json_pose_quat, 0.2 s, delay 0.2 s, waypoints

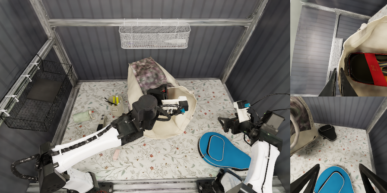R 263 -366 219, 83 23 -51, 26 -97 -1, 94. L 292 -36 407, 90 -44 -2, -10 -16 -98, 8. Camera -137 53 865, 64 -2 -77, -2 -100 0
{"right": {"position": [0.263, -0.366, 0.219], "rotation": [0.069, -0.862, -0.109, -0.491], "gripper": 0.094}, "left": {"position": [0.292, -0.036, 0.407], "rotation": [0.312, -0.432, 0.568, -0.627], "gripper": 0.008}}

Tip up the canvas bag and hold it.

{"right": {"position": [0.262, -0.367, 0.219], "rotation": [0.071, -0.861, -0.108, -0.492]}, "left": {"position": [0.314, -0.048, 0.395], "rotation": [0.305, -0.413, 0.589, -0.624], "gripper": 0.000}}
